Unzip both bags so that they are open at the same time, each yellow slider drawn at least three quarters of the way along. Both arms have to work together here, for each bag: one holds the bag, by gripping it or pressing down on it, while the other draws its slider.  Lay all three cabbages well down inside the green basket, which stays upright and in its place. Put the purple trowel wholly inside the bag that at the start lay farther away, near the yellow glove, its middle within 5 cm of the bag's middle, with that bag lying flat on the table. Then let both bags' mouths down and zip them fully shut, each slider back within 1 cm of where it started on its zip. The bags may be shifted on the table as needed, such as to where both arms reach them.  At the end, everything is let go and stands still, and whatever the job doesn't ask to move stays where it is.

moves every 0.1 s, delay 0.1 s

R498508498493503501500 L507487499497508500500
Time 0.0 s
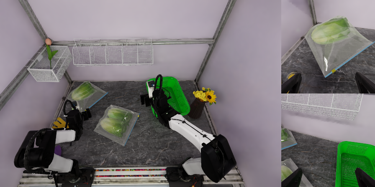C551 R509658383470529591595497532092 L392699376470538588595503532092

R495516496486506501500 L513475497494516500500
R493522495480509502500 L528473496493523500500
R492523495477511502500 L539477496492526501500
R497518496483510502500 L534497496491520501500
R500520495482511501491 L538508492488521501500
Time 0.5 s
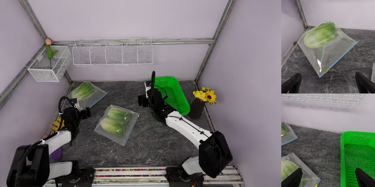C551 R505664382475546585597504526092 L399691374488543590599503512092

R500523493480512501491 L542505491489523501500
R498515496484510501495 L534496495494518501500
R497517494483510501492 L537490496496520501494
R498521492481511501492 L540490495495522501495
R499516494485509501495 L532490497496518501500
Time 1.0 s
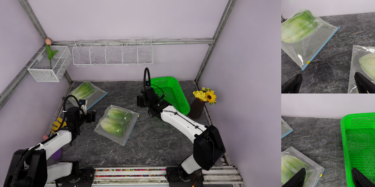C551 R504671380483563575598510514076 L412695370508554584599504488087

R498519493483510501492 L536489496496520501500
R498521491480511501492 L539491494495521500500
R496515493484508501500 L534491495496518500500
R495518491482508501492 L536491494496520500493
R495522487480509501492 L539494492494522500493
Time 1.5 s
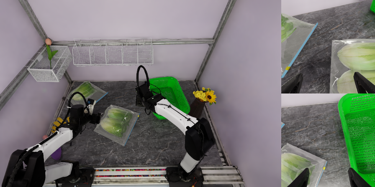C551 R503678379489577563599513501064 L425693368525560576594502467085

R494516490484507501500 L533494494495518500500
R495519489483507501492 L537495493496517500500
R496520487481508501492 L539496491496515500500
R495516490483507501500 L538496493496514500500
R495519490481508501492 L535505494498509500500
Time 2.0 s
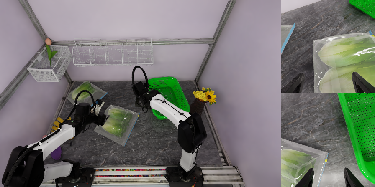C551 R499684377492588547598515489053 L439694364540566564585500447081

R497522487479509500492 L531515495500504499500
R498518489482508500495 L524516496
R498521488479509500492 L511519499
R499523487477510500492 L501516505503497499500
R497525489474511501490 L499516507504497498500
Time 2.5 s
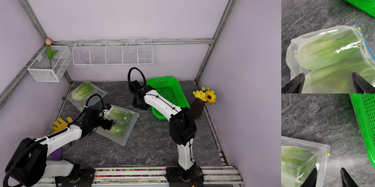C551 R496690376493596529596514477037 L448702360544567560581499442081

R498528486472512500494 L499519506503497499500
R498528485477509500500 L498517502
R499524486483507499500 L497516498
R500519486488504499500 L495516495496499503500
R499514491492503499500 L494516494496499503500
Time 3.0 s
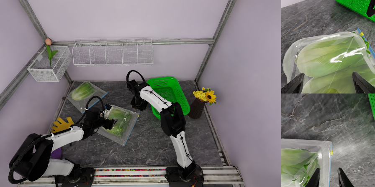C551 R493700374493599508593510465032 L449702363546561565582499443081

R499512494494502499500 L494516494495499503500
R499513496495502498500 L494516493495499503500
R499513497495501498500 L495516493495499503500
R499513497496501498500 L495515493495499503500
R499512498496501498500 L495515493495499503500
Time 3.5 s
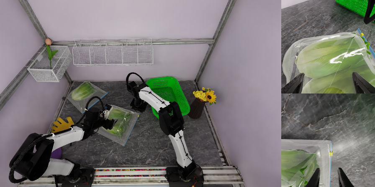C551 R493704374493600504593508463032 L449703364546561565582499443081

R500508498497501499500 L495514493495499503500
R500507498497501498500 L495513493495499504500
R501505498 L495513493495500504500
R501505498 L495513493495499504500
R501504498 L494512494495499504500
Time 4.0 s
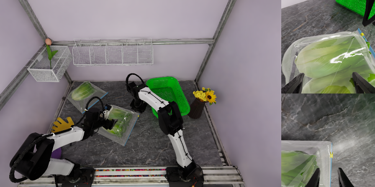C551 R492705374493600503592508463032 L449703364546561565582499443081

R501504498 L495512494495500503500
R501504498 L494512494495499503500
R502503497 L495512494495500503500
R502501497 L495512494495500503500
R502499497 L495512494495500503500
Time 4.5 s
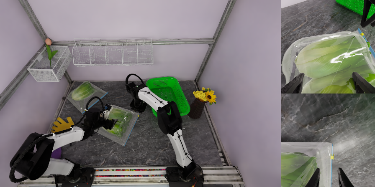C551 R492706374494600502592507462032 L449703364546561565582499443081

R501499498 L495512494495500503500
L495511494495500503500
L495511494495500503500
L495511494495500503500
L495512494495500503500
R500512497 L495511494495500503500
R500525494 L495511494495500503500
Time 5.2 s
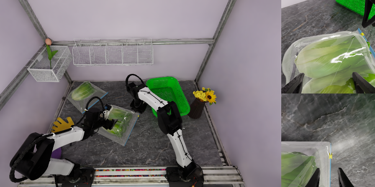C551 R492706373494600501592506462032 L449703364546561565582499443081

R500530493 L495511494495500503500
R499524497 L495511494495500503500
R496514505504499503500 L495511494495500503500
R496511507504499503500 L495511494495500503500
R498508505503499502500 L495511494496500503500
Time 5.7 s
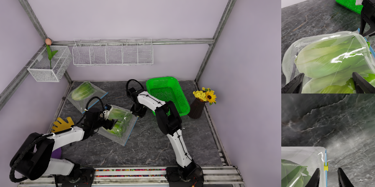C551 R493715371496600499592504462032 L449703364546561565582499443081

R499505503 L495511494495500503500
R500504501 L495511494495500503500
R501504500 L495511494495500503500
R501504499501500501495 L495511494495500503500
R501504499501500501495 L495511494495500503500
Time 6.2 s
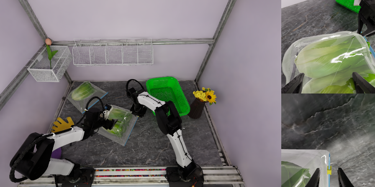C551 R492717372495600501592505462030 L449703364546561565582499443081

R501501500501500501495 L495511494495500503500
R499496502501500501495 L495511494495500503500
R499495503501500501495 L495511494495500503500
R499495502501500501495 L495511494495500503500
R499495502501500501495 L495511494495500503500
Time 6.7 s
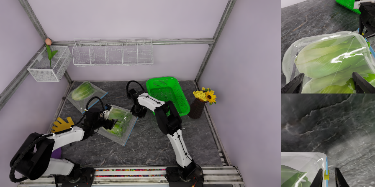C551 R493718371495600501592505462021 L449703364546561565582499443081

R499495502501500501495 L495511494495500503500
R499495502501500501495 L495511494495500503500
R499495502501500501495 L495511494495500503500
R499495502501500501495 L495511494495500503500
R499495502501500501495 L495511494495500503500
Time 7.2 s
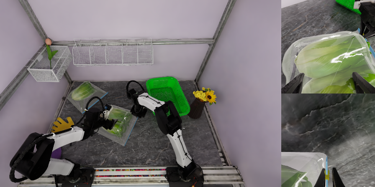C551 R493718371495600501592505462012 L449703364546561565582499443081

R499496501501500501495 L495511494496500503500
R500496501501500500495 L496511494496500503500
R501496500501500500495 L495511494495500503500
R501496500501500500495 L495511494496500503500
R501496500501500500495 L495511494496500503500
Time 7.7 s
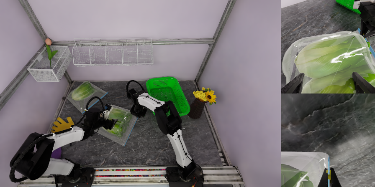C551 R492718371494600501592506462006 L449703364546561565582499443081

R501496500501500500508 L496511494496500503500
R501497500 L495511494496500503500
R496497487 L495511494496500503500
R490497472 L495511494495499504500
R488498470 L495512494495499504500
R483500464 L494512494496499504500
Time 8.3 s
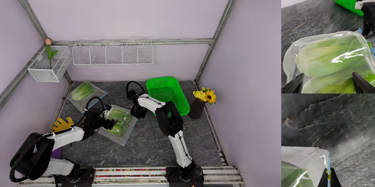C551 R492717367494600502592506462006 L450703363547560565582498442081

R482501462 L493512495496499504500
R484501467 L493512495496499504500
R483501464 L493512495496498504500
R483501463 L493512495496498505500
R485500467 L493512495496498505500
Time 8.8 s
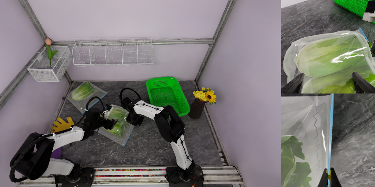C551 R486717353495600503592506462006 L450703363547560564582498442081

R484500464 L493512495496498505500
R483500463 L493512494495498505500
R485501467 L493513494495498505500
R484501465 L493513494495498505500
R484502463 L493513494495499505500
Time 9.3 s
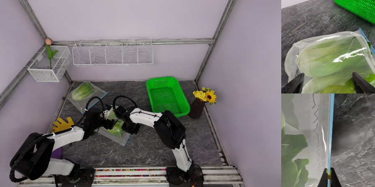C551 R480717339495600502593506463007 L450703363547560565582498442081

R486502469 L492513494495499505500
R487502469 L493513494496499505500
R487502472 L493513494495499505500
R489502474 L493513494495499505500
R489502476 L493513494495499505500
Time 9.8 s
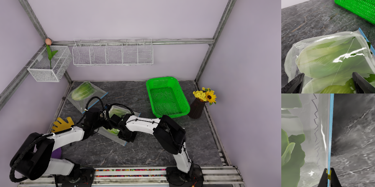C551 R475716327495600502593506463007 L450703364547560565582498442081

R493502485 L493513494495499505500
R496503492 L493513494495499505500
R498503497 L493513494495499505500
R498503498 L493513494495499505500
R498503497499501500525 L493513494495499505500
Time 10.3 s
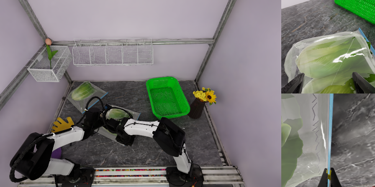C551 R474716324495600502593506463007 L450702364547560565582498442081

R498503498499501500525 L493513494495499505500
R499504497499500499515 L493511494496499505500
R500509497 L493510495496499504500
R501510497 L494510495497499504500
R501510498 L494510495497499504500
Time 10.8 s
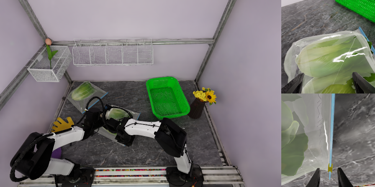C551 R473714324492600503592508463031 L449703363547561564582498443081

R502498500 L494510495497499504500
R502487501 L494510495497499504500
R502474502 L494510495497499504500
R504467502 L494510495497499504500
R507476500 L494510495497499504500
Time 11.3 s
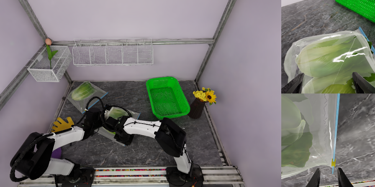C551 R471710325492600503592508463031 L449703363547561564582498443081

R509484499 L494510495497499504500
R510491498 L494510495497499504500
R508492499 L494510495497499504500
R505492500 L494510495497499504500
R505491500 L494510495497499504500
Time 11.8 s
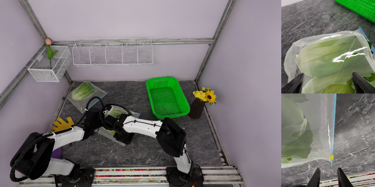C551 R473708324495600502593505463031 L449703363547561564582498443081

R503492500 L494510495497499504500
R502492501 L494510495497499504500
R501496502 L494510495497499504500
R500499502 L494510495497499504500
L494510495497499504500
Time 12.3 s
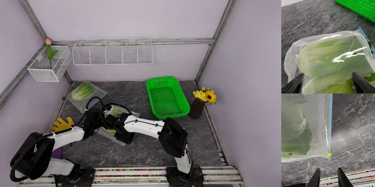C551 R474706324495600502593506463031 L449703363547561564582498443081

L494510495497499504500
L494510495497499504500
R504496500504494502500 L494510495497499504500
R510491500508487503500 L494510495497499504500
R515488502511481504505 L494510495497499504500
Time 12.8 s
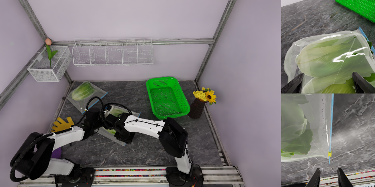C551 R474705324494600503594507465031 L449703363547561564582498443081

R517488506514479503505 L494510495497499504500
R516491511516477503510 L494510495497499504500
R515495513516477503507 L494510495497499504500
R516497516516476503510 L494510495497499504500
R514496519517476503507 L494510495497499504500
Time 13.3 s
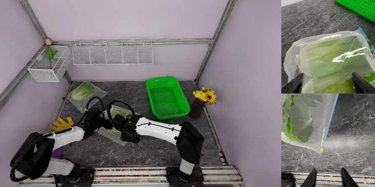C551 R482698324485598514599516495045 L449703363547561564582498443081

R512496521517476504510 L494510495497499504500
R510496522518476504507 L494510495497499504500
R509497523518476504510 L494510495497499504500
R508498523518475504507 L494510495497499504500
R505498522516477504510 L498496501497499504500
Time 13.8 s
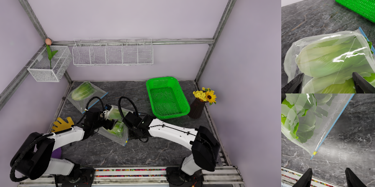C551 R490696330475594525595519525061 L449703363547561564582498443081

R503499519514479504507 L501483506497499504500
R500499516513481504500 L505470511497499504500
R497500511509485504500 L505471511
R497500511509486504506 L507458512503499499500
R498499512509485505506 L511444512507501496500
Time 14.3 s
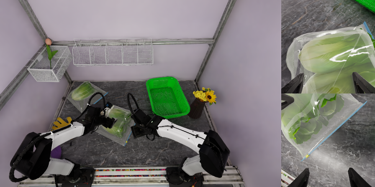C551 R493695336468590530588517544069 L448703363540571558583499445081

R501500512510484505500 L514429514509501494500
R498500509508488504500 L516431516513502492500
R494500506506491504500 L517436518515502490500
R494500507507489504507 L526447506514502490500
R499500510508487505507 L537448496514502490500
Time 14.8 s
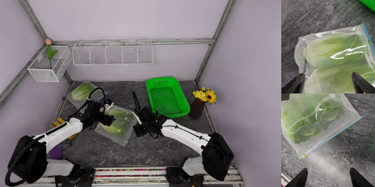C551 R495694339462587533581514556075 L447696362535577554584500445081

R502500512509485505500 L545443492516502488500
R501498513510484506507 L545446491516497487485
R498497512511482506507 L543453492515493487485
R498498511511482506500 L543461489512491487491
R496498508509485505500 L534463497511491486500
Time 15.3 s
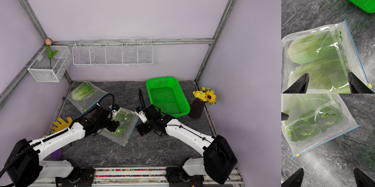C551 R499694344454582533571511570087 L460694349534577553581505441066

R496498508509485506505 L533465497511489485485
R497497508510484506505 L537467494510488485485
R499498510510483506500 L544469488509488485492
R497498507509486505500 L539469494508490484500
R496497508509485506500 L537472498508487483484
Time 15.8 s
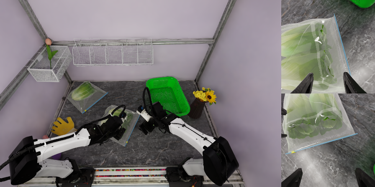C551 R502693347448579533560507579091 L468696340527578556583510445051

R498498508509483506500 L540475499508486481484
R500499510510483506500 L545480495508487481492
R497501506508486505500 L541476499507490480500
R493503502505489504500 L532477508507490479495
R492506499502493503500 L528478514507491478495
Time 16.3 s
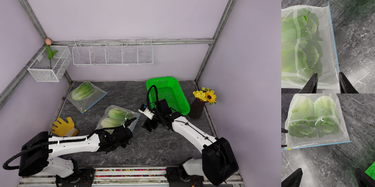C551 R504690350440573532547500588091 L472703332518579559587515453035

R493507499501495502500 L527482515507492479500
R494507500500497502500 L527486513506494480500
R494508501500498502500 L526485512506495480500
R495507500 L528482512506496479500
R497504500 L528480513507496479500
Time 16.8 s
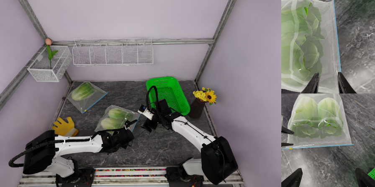C551 R503692350438572530544500590091 L472707333516578560589514458032

R498500501 L528480513506496480500
R499499501 L527481513506496481500
L526482512506496481500
L526480512506496481500
L526478512506497481500
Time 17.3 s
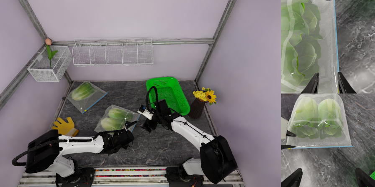C551 R502692350437571531543500590091 L472710333516578560590513459032

L526475512506497481500
L526474512506497482500
L526474512506497482500
L526474512506497482500
L525475511505498483500
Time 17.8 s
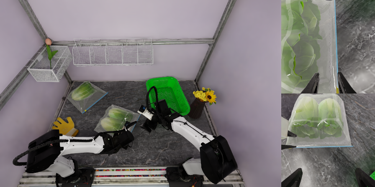C551 R502692350437571531543500590091 L473710334517577561591511460032

L523476510505498485500
L520478509504499487500
L517481507504500489500
L511487505503500493500
L506494502501501496500
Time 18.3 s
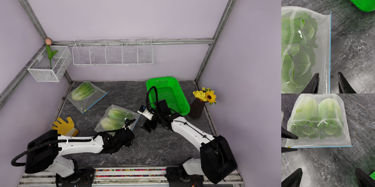C551 R502692350437571531543500590091 L478705336525572565593502462032

L502499500
hold
L500502498
L500502498
L499502499
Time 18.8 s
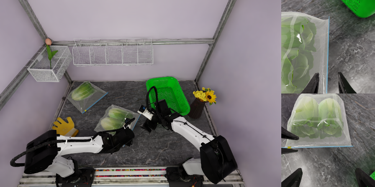C551 R502692350437571530543500590091 L479704337527571565593500462032

L499502499
L499501499
hold
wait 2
L499516503
L500530507500502501500
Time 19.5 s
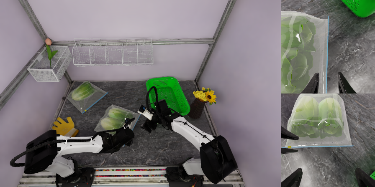C551 R502692350437571530543500590091 L479704337528571565592499462032

L499533508
L499535504499502503500
L502528502
L503523501
L500524500
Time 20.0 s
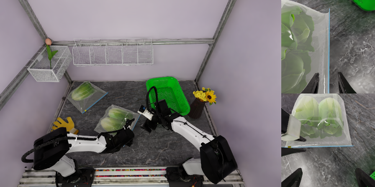C551 R502692350437571530543500590091 L479713339528571564592500460032

L498519499
L499513500
L498510499
L497510499
L496511498
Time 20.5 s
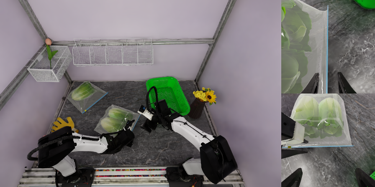C551 R502692350437571530543500590091 L480715339529570565592499460032

L496512498
L496511498499500502468
L496507499499500502468
L498503499500500501488
hold
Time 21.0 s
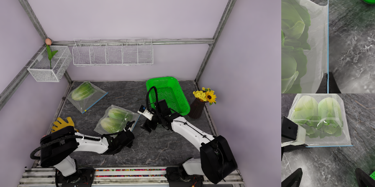C551 R502692350437572530544500590091 L479718339528571564592500460002

hold
hold
hold
hold
L498495500499500499499
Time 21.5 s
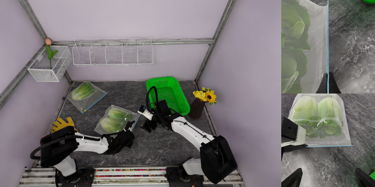C551 R502692350437572530544500590091 L479718339528571564592500460002

L498489500499500498499
L496475501498500495499
L494460502497500493499
L495464501497500493498
L495462501496501493498
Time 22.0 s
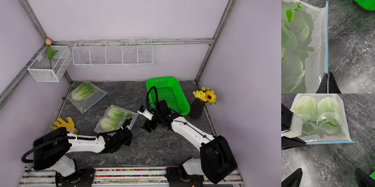C551 R502692350437572530544500590091 L477710340531571564592495461002

L495460502495502492498
L495456503496501491498
L493451504496502490498
L491453503495503490498
L490456504495503491498
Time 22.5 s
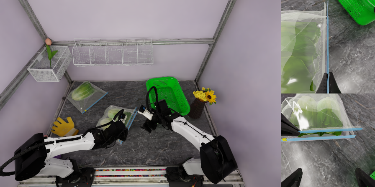C551 R502692350437572530544500590091 L473699342536571561592486463002

L487455504496504490498
L486456503496505490498
L485458503496505491498
L484458503496505490498
L482458504496505490498
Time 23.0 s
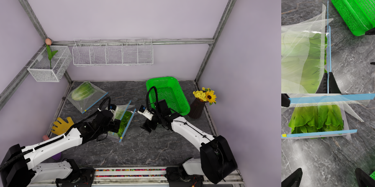C551 R502692350437572530544500590091 L465685346542569558590474466003

L482461503496506490498
R488503506 L480461503497506490498
R477506512 L479462503497507489498
R472506515 L482466502497507490498
R465500522503501502500 L482468502498507490498
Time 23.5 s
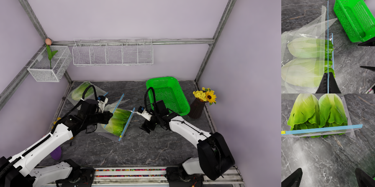C551 R499698350439575526543504590091 L452673353549567556587461470003

R461494529506502504500 L482469501498508490498
R466490527506502504500 L488474499499507492498
R466493526506502504500 L492478498499507493498
R467493525505503504500 L496483497499507494498
R466493525505502504500 L495484498499507494498
